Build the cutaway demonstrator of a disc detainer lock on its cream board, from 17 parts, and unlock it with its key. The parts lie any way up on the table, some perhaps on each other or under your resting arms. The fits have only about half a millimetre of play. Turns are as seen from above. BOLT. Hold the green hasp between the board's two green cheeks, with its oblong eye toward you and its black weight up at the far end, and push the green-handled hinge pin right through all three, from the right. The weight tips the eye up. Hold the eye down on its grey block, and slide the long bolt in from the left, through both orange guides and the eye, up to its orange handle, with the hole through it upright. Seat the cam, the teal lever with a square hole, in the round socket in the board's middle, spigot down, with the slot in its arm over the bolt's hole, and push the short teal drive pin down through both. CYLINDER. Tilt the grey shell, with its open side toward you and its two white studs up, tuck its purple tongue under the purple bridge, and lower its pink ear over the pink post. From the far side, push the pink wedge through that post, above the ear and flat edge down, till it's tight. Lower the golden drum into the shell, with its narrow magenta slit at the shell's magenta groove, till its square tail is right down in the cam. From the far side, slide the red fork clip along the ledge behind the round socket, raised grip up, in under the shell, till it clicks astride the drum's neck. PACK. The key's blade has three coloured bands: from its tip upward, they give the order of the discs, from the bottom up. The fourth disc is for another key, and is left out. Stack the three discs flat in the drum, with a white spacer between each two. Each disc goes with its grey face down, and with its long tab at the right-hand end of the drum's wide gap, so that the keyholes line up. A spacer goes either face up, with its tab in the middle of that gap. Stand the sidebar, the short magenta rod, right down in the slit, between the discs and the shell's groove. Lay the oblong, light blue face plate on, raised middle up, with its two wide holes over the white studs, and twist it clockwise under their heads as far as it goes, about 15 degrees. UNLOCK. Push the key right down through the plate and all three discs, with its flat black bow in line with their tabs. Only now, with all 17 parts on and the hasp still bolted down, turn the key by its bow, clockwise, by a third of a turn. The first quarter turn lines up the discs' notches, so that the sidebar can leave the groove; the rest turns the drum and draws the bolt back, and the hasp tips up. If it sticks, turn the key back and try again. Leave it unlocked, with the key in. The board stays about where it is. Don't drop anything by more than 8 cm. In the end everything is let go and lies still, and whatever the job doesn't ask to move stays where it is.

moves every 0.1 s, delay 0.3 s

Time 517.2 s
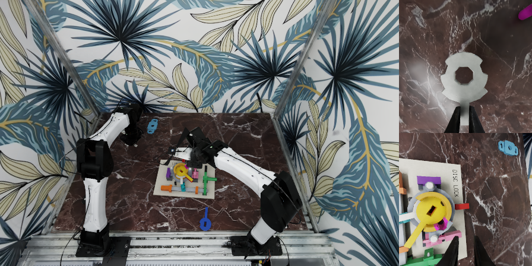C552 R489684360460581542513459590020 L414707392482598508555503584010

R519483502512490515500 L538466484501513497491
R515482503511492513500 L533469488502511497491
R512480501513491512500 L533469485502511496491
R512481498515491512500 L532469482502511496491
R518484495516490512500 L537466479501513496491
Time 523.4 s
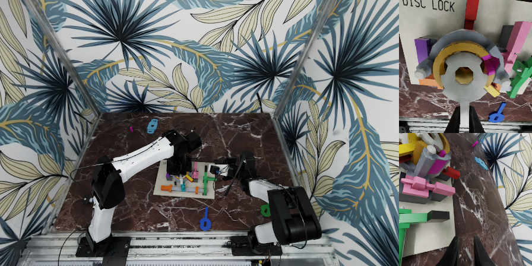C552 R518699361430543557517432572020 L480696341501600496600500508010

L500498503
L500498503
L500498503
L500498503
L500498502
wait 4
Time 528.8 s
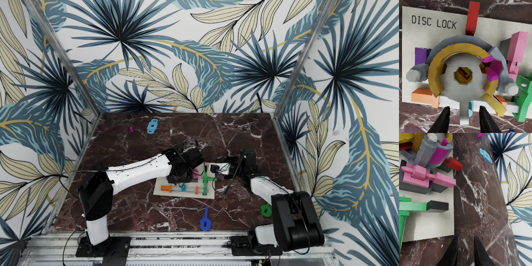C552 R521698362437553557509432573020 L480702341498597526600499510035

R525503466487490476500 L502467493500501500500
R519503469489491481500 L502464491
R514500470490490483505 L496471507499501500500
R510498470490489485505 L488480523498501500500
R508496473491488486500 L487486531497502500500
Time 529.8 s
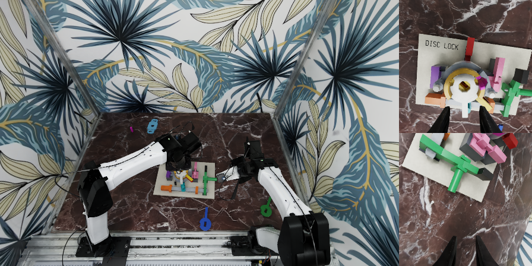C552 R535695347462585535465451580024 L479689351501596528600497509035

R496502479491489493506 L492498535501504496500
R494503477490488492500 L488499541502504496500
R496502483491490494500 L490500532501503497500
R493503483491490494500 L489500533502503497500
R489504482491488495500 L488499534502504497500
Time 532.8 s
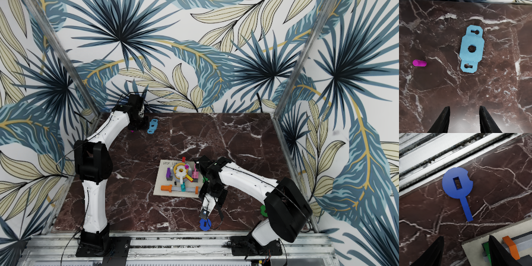C552 R512707314487597480409497542056 L424696413500590544600496507035

R500498497 L473503524507503500500
R499498499 L475502520506502500500
R498498500 L480501517505502500500
L483500515505502499500
L484501514505502499500
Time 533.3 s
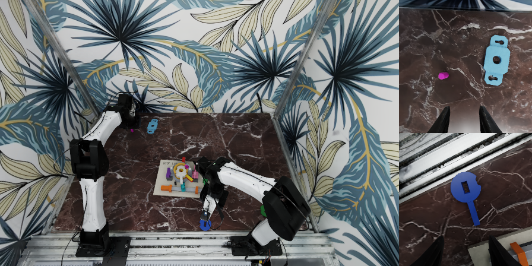C552 R513707312491596475409502540056 L411699418497588547600499507035

L485501513504502499500
L487503512504501499500
L489504511503502499500
L490504511503502499500
L489504511503501499500
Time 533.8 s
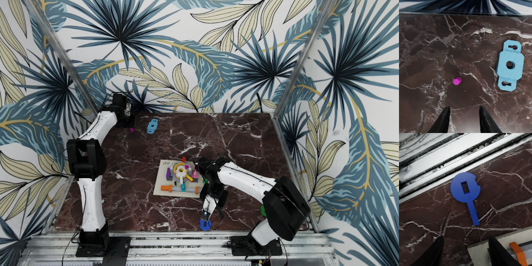C552 R513707312491597475408502540056 L405699419496587548600501508035

L489504511503501499500
L492502511504501499500
L495501510504502498500
L497501510504502498500
L497501509503502498500
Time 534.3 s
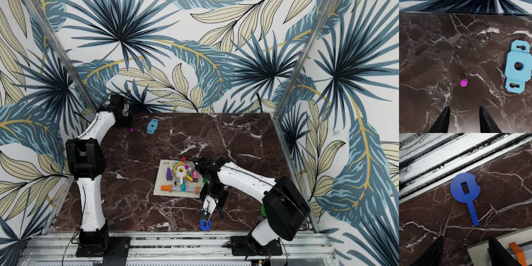C552 R513707312491596475408501540056 L401700420495587548600501509035

L497502508502502498500
L497502507502502498500
L498502507
L499499506
L501497505
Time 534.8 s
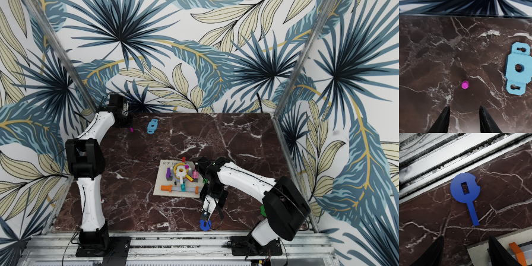C552 R513707312491596475408501540056 L401700421495587549600501508035

L501496504
L501497502
hold
L500502499
L500502499
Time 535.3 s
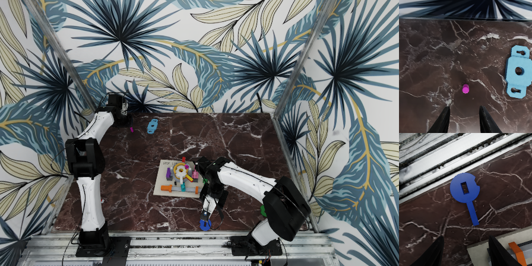C552 R513707312490596475409501540056 L400700422497586551600499507035

L500502499
L500502499
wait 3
R502504498499499499500
R503507496
R502520496499498500500
R502531495499497500500
R501535495499497500500
R498530498500496500500
R497525498500497500500
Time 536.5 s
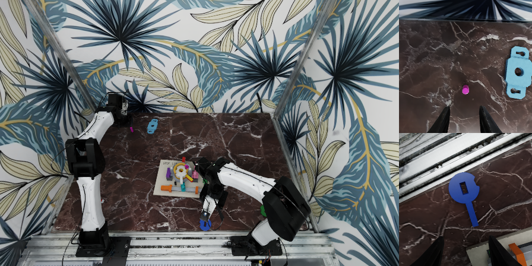C552 R513709311490597476408500540056 L400700423497586551600499507035

R498521498500499500500
R501517497
R503516495
R503515493498500498500
R505516491497500497500
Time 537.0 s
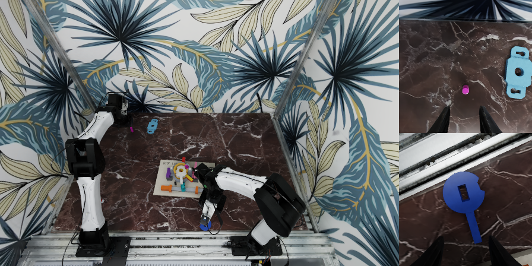C552 R512718311489597477408499538056 L400700423497586551600499507035

R505514492497500497500
R503508496497499498500
R500503500498499499500
R501502500
hold
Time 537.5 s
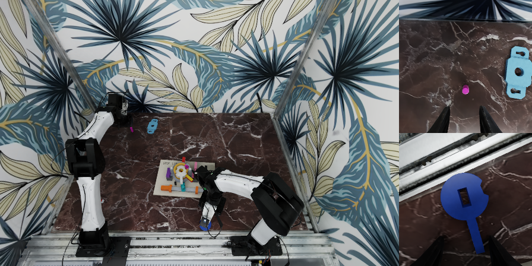C552 R512720310489597477408499538056 L400700423497586551600499507035

R502502499
R502503498
R502503498
R503503498
R502502499
R502500499
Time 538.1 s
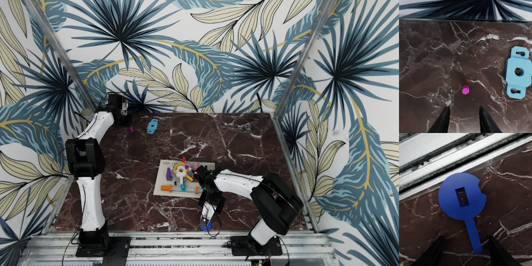C552 R511720310489597476408499538056 L400700423497586551600499507035

hold
hold
hold
hold
R501498500501500500480
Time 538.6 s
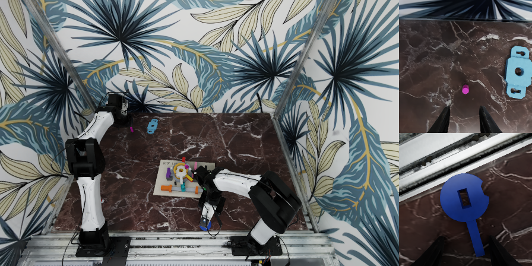C552 R512721310491596475407501537056 L400700423497586551600499507035

R502495499501500500480
R502496499501500500476
R501496500501500500486
R501496501501500501492
R500497501
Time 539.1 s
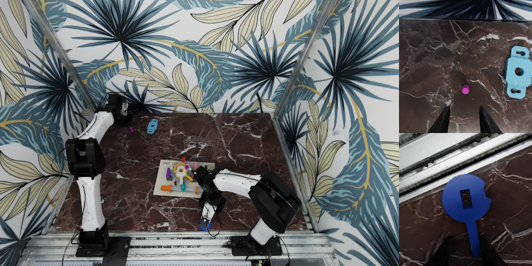C552 R512721309491596474407501537033 L400700423497586551600499507035

R500497501
R499497501
R500497501502500501478
R500498501501500500478
R501500500501500500491
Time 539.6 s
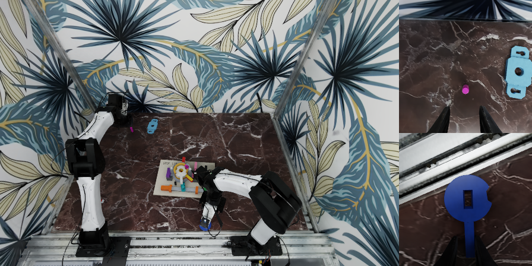C552 R512720309491596474407501537023 L400700423497586551600499507035

R501501500500500499491
R501501500500500499491
R501491500
R501481500
R500471501
R499467502
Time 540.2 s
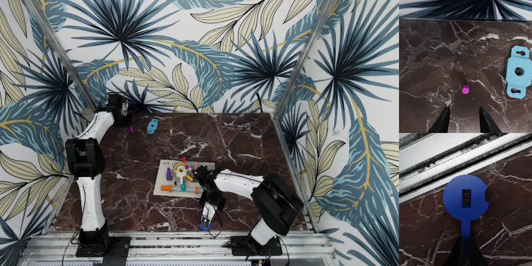C552 R512719309490596475407500537010 L400700423497586551600499507035

R502477500
R504489497
R505498496498500497491
R503499498
hold
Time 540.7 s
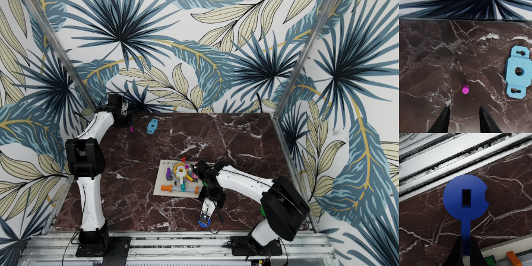C552 R511710310489597477407498537010 L400700422497586551600499507035

hold
hold
hold
hold
hold
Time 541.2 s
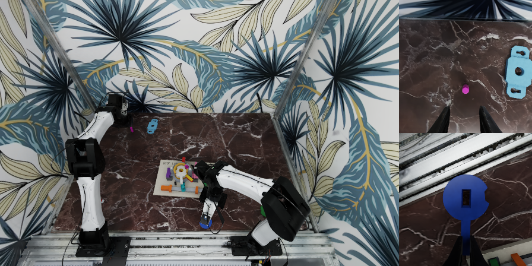C552 R512710309491596475407501537010 L400700422497586551600499507035

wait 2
R499496504498508497491
R497491507497516495491
R494485512497523493491
R493481513497527492491
R493480514496530492491
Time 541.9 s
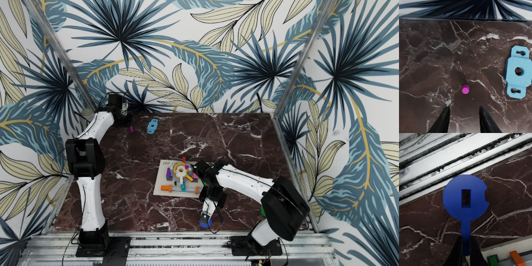C552 R512708310491596475408501539010 L400700422497586551600499507035

R493481514496531492491
R494483513495532492491
R494485513496532492491
R494487513496533493491
R493489514496533493491
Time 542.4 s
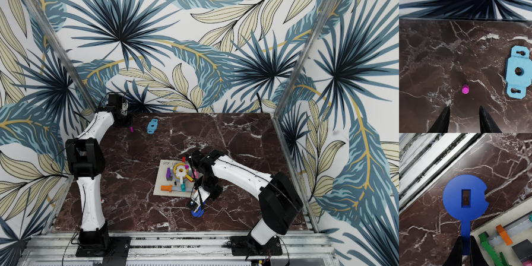C552 R506700317490597477424507565010 L400700422497586551600499507035

R493491515496533493491
R492492516496533493491
R492493516497532494491
R491493516497532494491
R491494516497532494491
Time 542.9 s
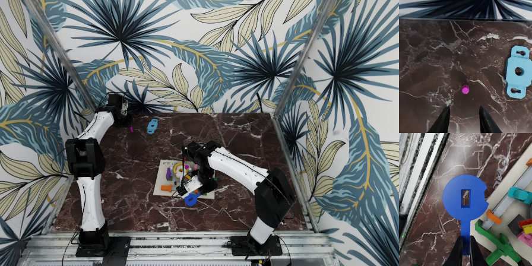C552 R502694322489597479453514587010 L400700422497586551600499507035

R491495516497532495491
R492496516497532495491
R492496516497532495491
R491496517497531496491
R491497518497531496491
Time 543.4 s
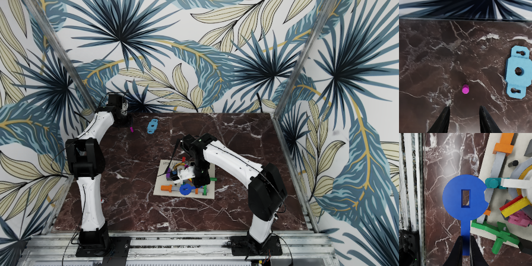C552 R498691328488597480488518598010 L400700422497586551600499507035

R492498518497531496491
R491498518498531496491
R491498517498531496491
R491497517498531497491
R491497518498530497491
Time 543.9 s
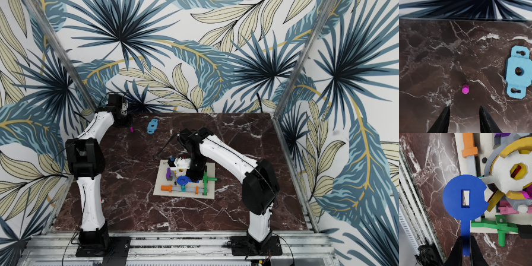C552 R494688333487597482524521595010 L400700422497586551600499507035

R492498518498530497491
R490496517499528498491
R489493516500525500491
R491498513500517501491
R494504510501511501491
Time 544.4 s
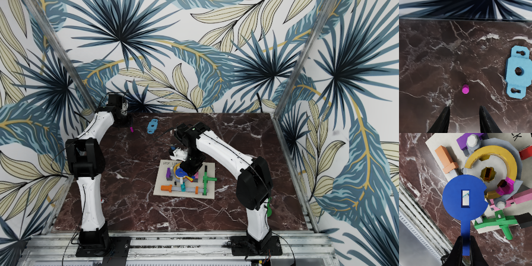C552 R490686338486598484555521581010 L400700422497586551600499507035

R496510508500506500491
R496513509501504501491
R496516509501503501491
R497517509
R497514509
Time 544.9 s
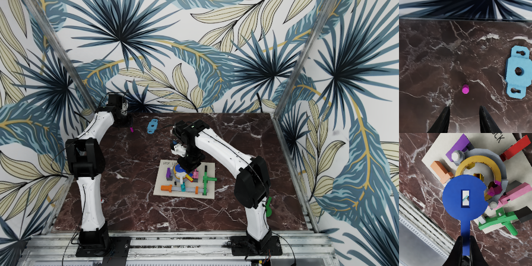C552 R488685340485598486568521571010 L400700422497586551600499507035

R496511509
R496508509502502502491
R497508509
R498508508
R498508508
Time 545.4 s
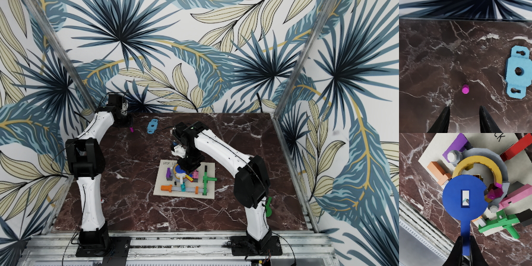C552 R488687340485598486568521570010 L400700422497586551600499507035

R498507506
R498504504
R498502502
hold
hold
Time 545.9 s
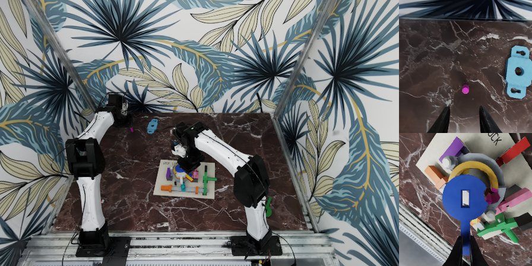C552 R488689342484598487569521569010 L400700422497586551600499507035

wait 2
R501496499
R501492499501501501491
R501496500502502502491
R500501501502502502491
R500503501502501502491
R499500502503501502491
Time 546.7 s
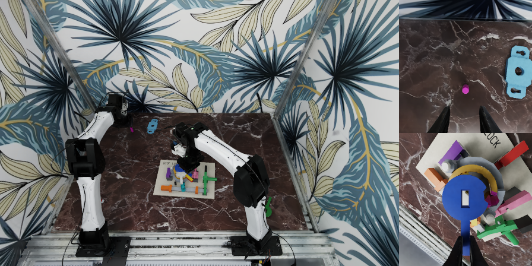C552 R487690342483598487569521569010 L400700422497586551600499507035

R499496503503501503491
R499493502503500503491
R500491502503500502491
R500492503504500502491
R500493504505500502491
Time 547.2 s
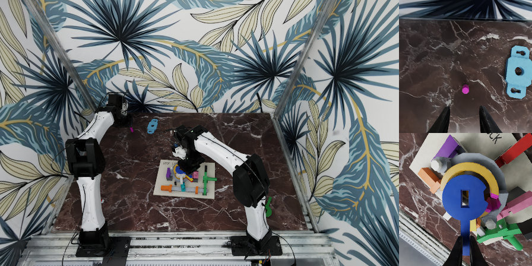C552 R488694342484598487570521568010 L400700422497586551600499507035

R500496504504500502491
R500498503503499501491
R501500503
R501500502
R501500501
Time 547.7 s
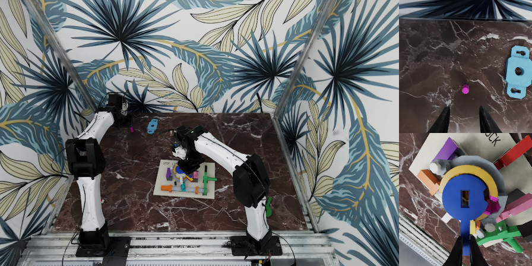C552 R488694343483598488570521568010 L400700422497586551600499507035

R501499501
R501499501
R501499501
R502499501
R501499501
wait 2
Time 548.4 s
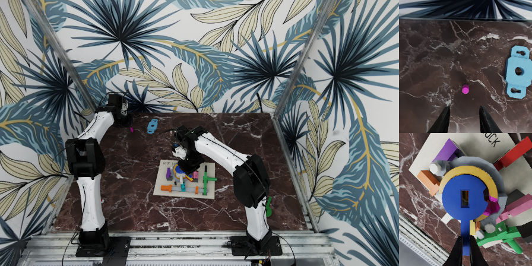C552 R487694343482598488570521568010 L400700422497586551600499507035

hold
hold
R501497501
R501495500
R501495500
R501495501
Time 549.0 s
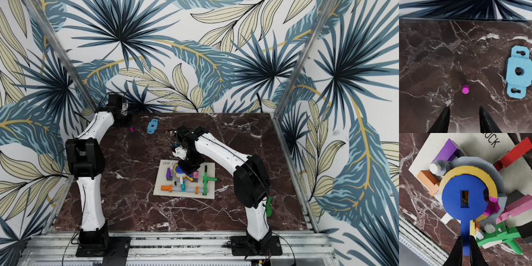C552 R488695343482598489570520569010 L400700422497586551600499507035

R500495501
R500495501
R497497501504500501491
R495498501506499502491
R494498500506499502491
R495499501507500501491
R496500501508500501491
R496501501509501501491
R495501502508501502491
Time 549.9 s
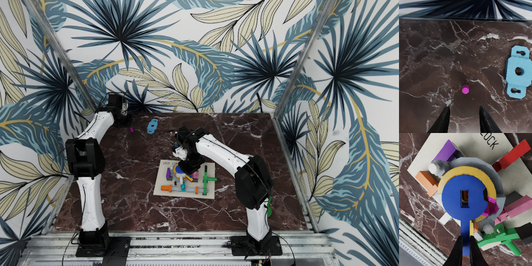C552 R488695343482598492569519570010 L400700422497586551600499507035

R495501501508501501491
R495501501508502502491
R495501501508502502491
R495502501508502502491
R495502500508502501491
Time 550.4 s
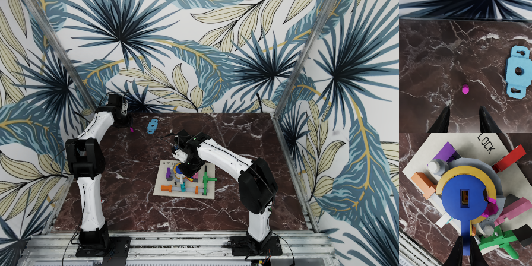C552 R488696343481598501568513572010 L400700422497586551600499507035

R495502500508502501491
R495502500508499501491
R496502501509496502491
R497502499508495502491
R498503497507495501491
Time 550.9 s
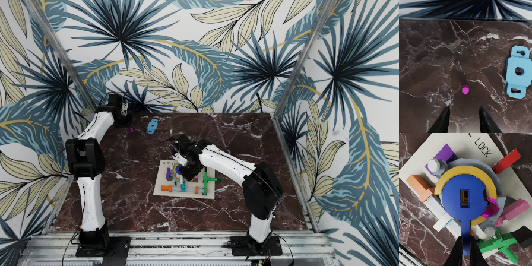C552 R488698343481598510568506573010 L400700422497586551600499507035

R499503499504497500491
R500504501501500499491
R500503500
R500503500
R500503500
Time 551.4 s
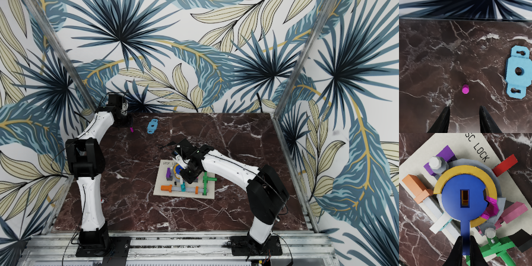C552 R488699343479596517566501576010 L400700422497586551600499507035

R500503500
R500503499
R500503500
R500503500
R500503500
R500503500
R500503500
R500503500
R500503500
R500503500
R501501498499500499514 L500504502500508500509
R502500496498500500500 L500508504500517500509
R503499497 L499523504499518500508
R502493497498500503491 L497536504498515500500
R501491498499500504491 L498539504498511499500
R500491498499500504504 L506526510501508499500
R499491498499500504509 L512509517504506499500
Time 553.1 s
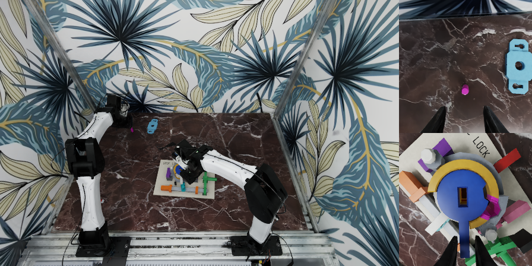C552 R489701342481597516566500575021 L400704422502587549600500496045

R499491498499500504505 L511501519506504499500
R499490498500500504500 L507500520506503499500
R499490498500500504500 L504498515505503499500
R499491498500500504500 L501497511504503500500
R500479498500500504500 L501494508504503500500
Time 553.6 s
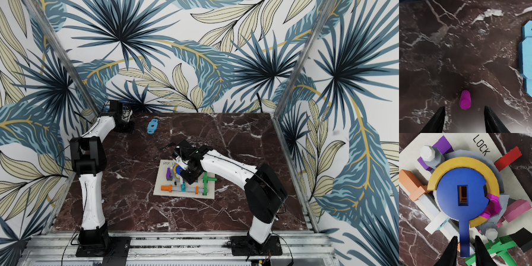C552 R489701342482597516566500575022 L400715424505588546600499490046

R501469497501500503500 L501492508504502500500
R501472498 L502492508504502499500
R499470500502499503500 L502493507503502499500
R499474499 L502493507503502499500
R499475499 L503493507503502499500
